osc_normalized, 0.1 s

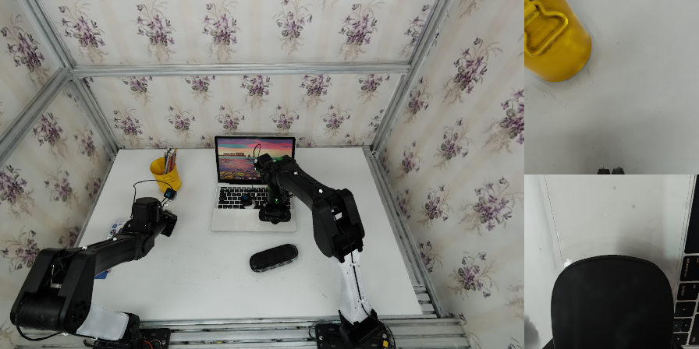R 371 -108 61, 0 -1 -100, 100 -9 0, 57. L 380 262 64, 78 -4 -63, -29 -91 -30, 0. Camera -130 -41 876, 64 -2 -77, -3 -100 1

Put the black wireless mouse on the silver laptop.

[0.003, 0.088, 0.002, -0.006, -0.001, 0.013, -0.02, 0.002, -0.014, 0.001, 0.011, 0.016, -0.028, 1.00]
